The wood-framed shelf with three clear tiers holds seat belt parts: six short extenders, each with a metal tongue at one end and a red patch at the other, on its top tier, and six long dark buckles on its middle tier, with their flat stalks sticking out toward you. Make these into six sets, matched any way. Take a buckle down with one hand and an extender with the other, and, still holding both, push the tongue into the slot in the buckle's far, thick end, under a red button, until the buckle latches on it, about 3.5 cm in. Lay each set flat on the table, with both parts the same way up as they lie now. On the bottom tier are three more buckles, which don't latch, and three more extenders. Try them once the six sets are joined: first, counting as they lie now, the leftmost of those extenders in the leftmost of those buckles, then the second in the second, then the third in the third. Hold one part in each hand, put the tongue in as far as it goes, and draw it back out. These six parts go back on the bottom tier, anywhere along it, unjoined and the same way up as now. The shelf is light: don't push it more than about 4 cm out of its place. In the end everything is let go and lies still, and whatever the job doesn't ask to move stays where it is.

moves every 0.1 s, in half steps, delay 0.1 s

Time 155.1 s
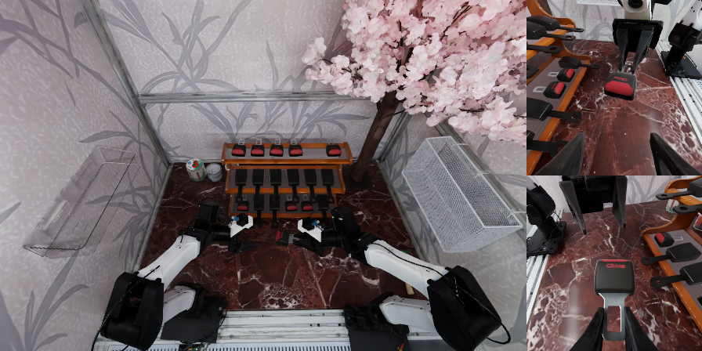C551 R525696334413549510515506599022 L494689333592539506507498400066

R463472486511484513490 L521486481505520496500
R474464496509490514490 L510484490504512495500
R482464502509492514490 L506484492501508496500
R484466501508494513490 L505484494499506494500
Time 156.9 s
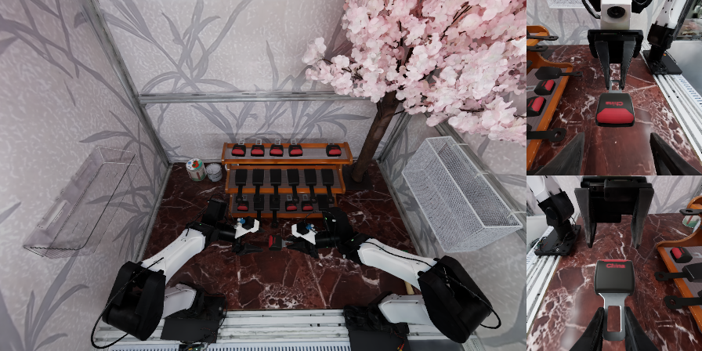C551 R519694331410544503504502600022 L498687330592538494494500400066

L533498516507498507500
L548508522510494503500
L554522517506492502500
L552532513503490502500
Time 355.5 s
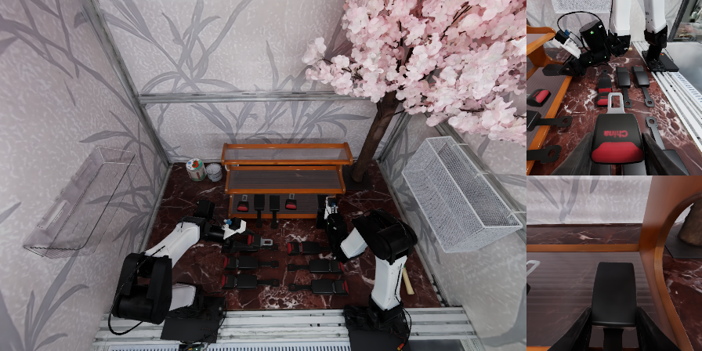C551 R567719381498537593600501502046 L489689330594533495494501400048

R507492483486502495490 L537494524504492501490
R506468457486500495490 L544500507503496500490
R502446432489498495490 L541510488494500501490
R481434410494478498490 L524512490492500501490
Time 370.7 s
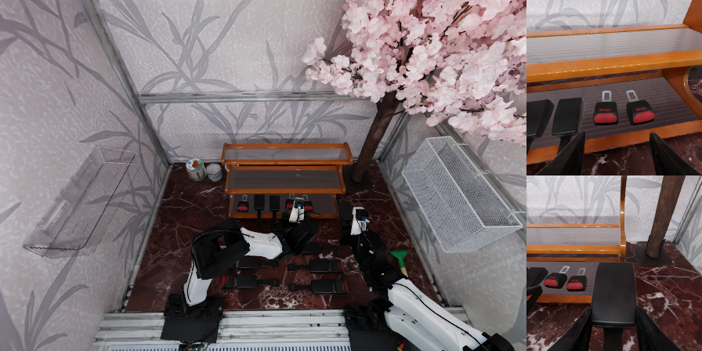C551 R575691354496534594600501504046 L530698368515536592599502483064

R437516608519502511490 L492488494501508498500
R453500606522500514490 L500484497501508496500
R470504599522500511490 L500484497501506496500
R489518586516500509490 L501482498501506496500
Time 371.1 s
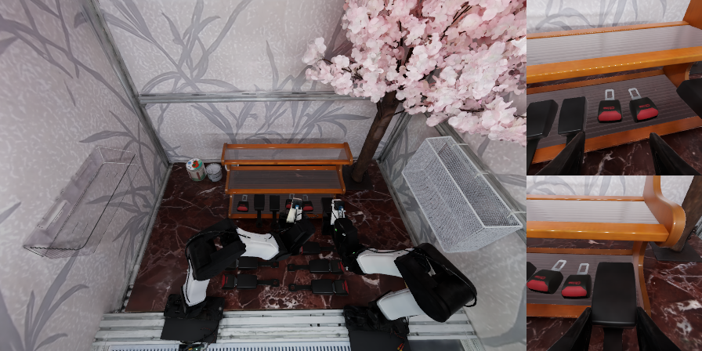C551 R566704369496538592600500505046 L529698367516537592598504481064

R501532577511502505490 L501480498502504494500
R506536554510502503490 L500482500502504494500
R504540535509502501490 L500488500
R506540512503502500490
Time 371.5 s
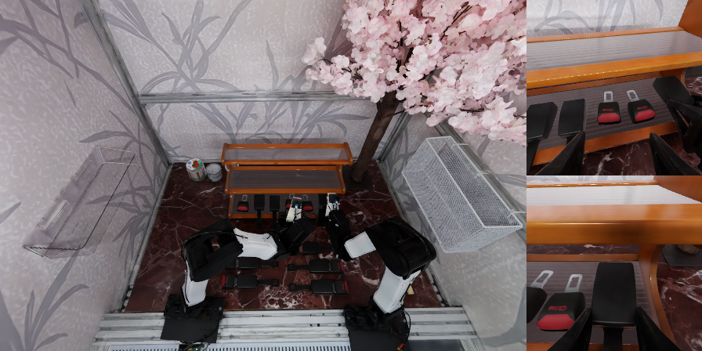C551 R566712381497537593600502503046 L529696367518536591598502480064

R507540500500502497490
R507518497
R506508499
R506500499
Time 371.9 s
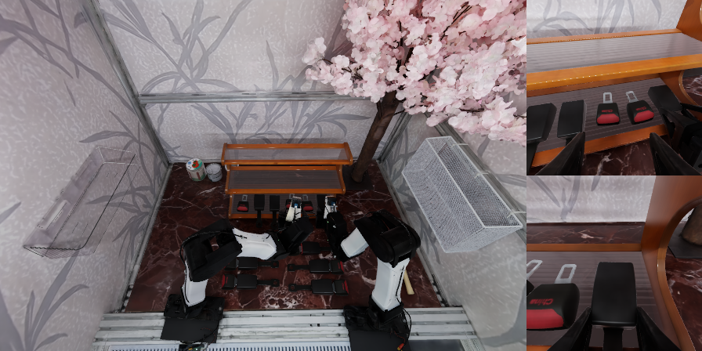C551 R566719381497539592600501503046 L529696367519536591598502479064

R506500499
R507502497
R507504497
R508506496
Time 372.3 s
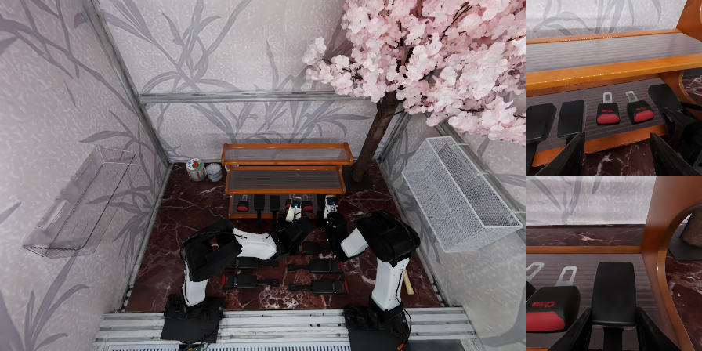C551 R566718382497537593600501503046 L529696367519536591598502479064

R508506496
R506504495
R505504494
R505506494
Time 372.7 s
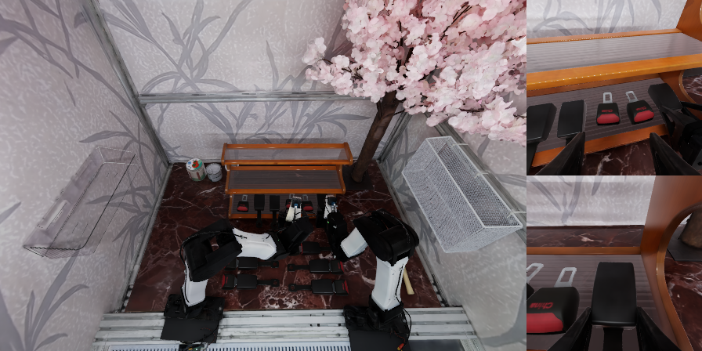C551 R566718382497536593600501503046 L529696367519536591598502479064

R504504495
R502502497
hold
hold
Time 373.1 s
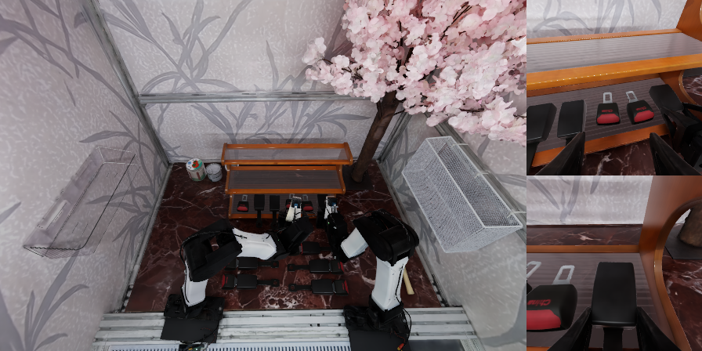C551 R567718381498537593600500502046 L529696367519536591598502479064

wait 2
R499500502500500500518
R500500500500500500518
R500500500500500500515
hold
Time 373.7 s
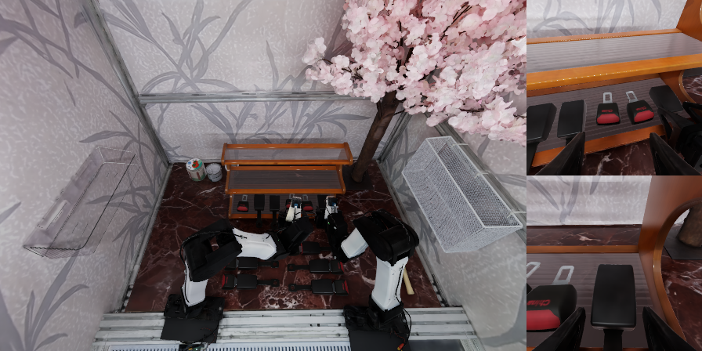C551 R567718381498536593600501502062 L529696367519536591598502479064

hold
hold
R503502482496502499500
R507500466492504497500
R510486438489504495500
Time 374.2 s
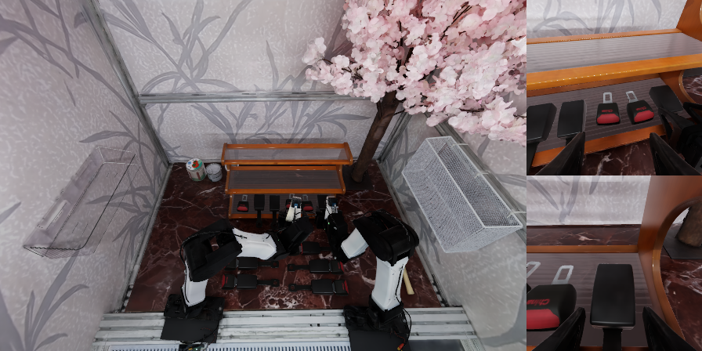C551 R567719380499537593600500501062 L529696367519536591598502479064

R509466423489504495500
R503450428492502497500
R502448440491502499500
R499454460496500502500
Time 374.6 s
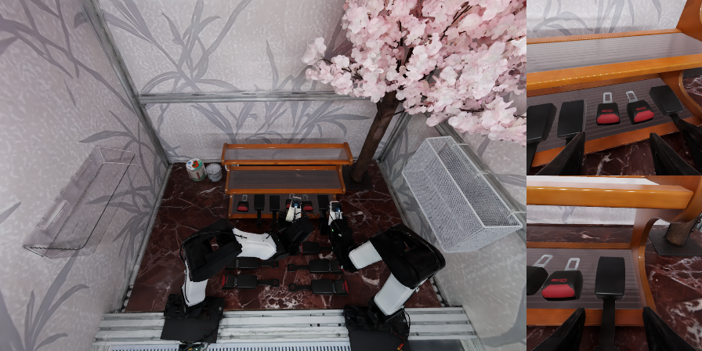C551 R568710370500538593600498501062 L529696367519536591598502479064

R494458474499498504500
R496486482
R498504486
R498514489493500500500
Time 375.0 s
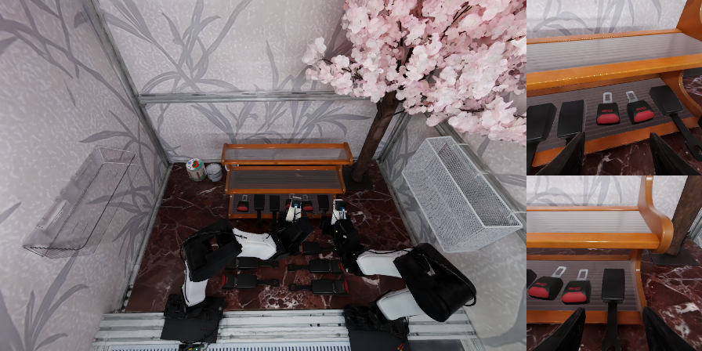C551 R567702367498535594600500502062 L529696367519536591598502479064

R499512492
R499508492
R500508493
R499506494
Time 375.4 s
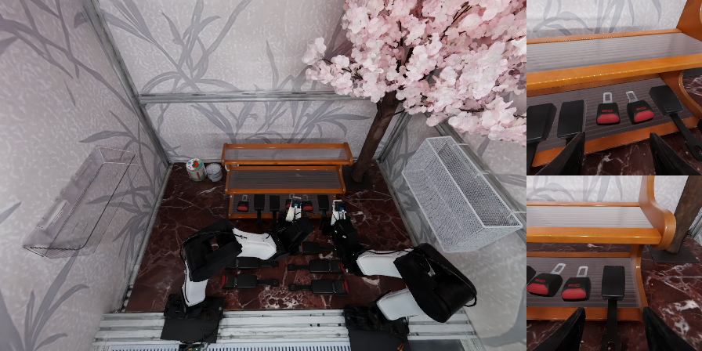C551 R567703367498536593600499502062 L529696367519536591598502479064

hold
hold
hold
hold
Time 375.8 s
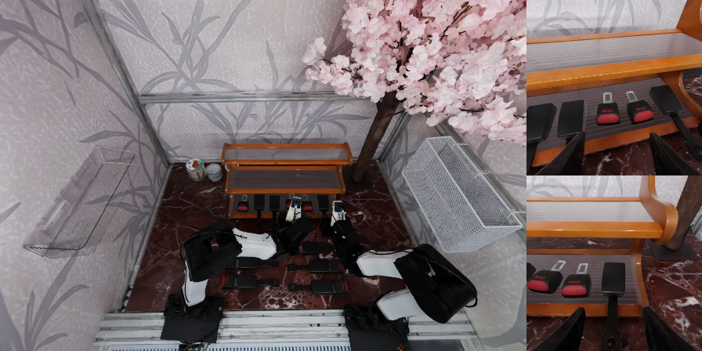C551 R567704366498538593600500502062 L529696367519536591598502479064

hold
hold
hold
hold
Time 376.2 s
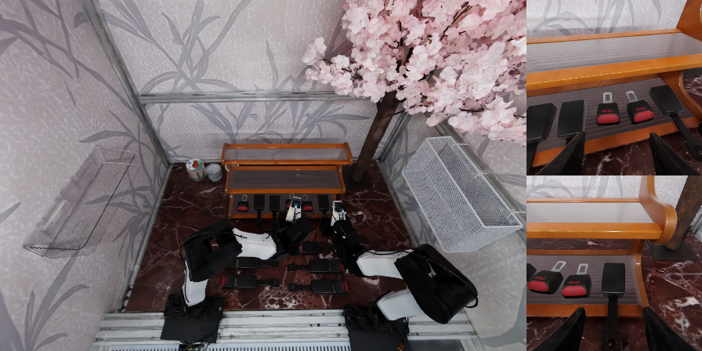C551 R567703366498538593600500502062 L529696367519536591598502479064

hold
hold
hold
hold
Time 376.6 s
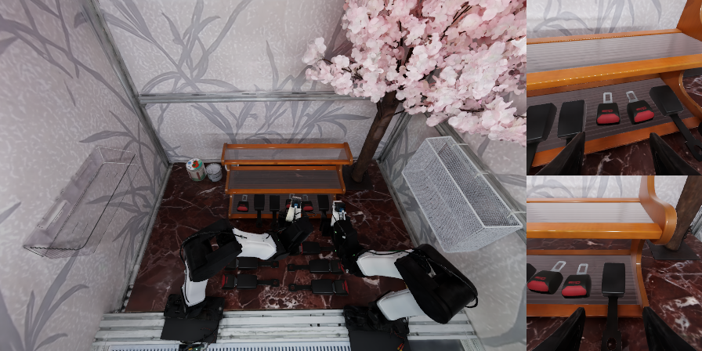C551 R567703366498538593600500502062 L529696367519536591598502479064

hold
hold
hold
hold
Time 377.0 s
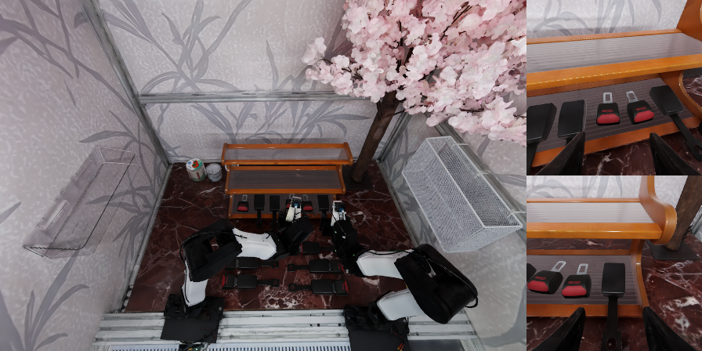C551 R567703366498538593600500502062 L529696367519536591598502479064

done
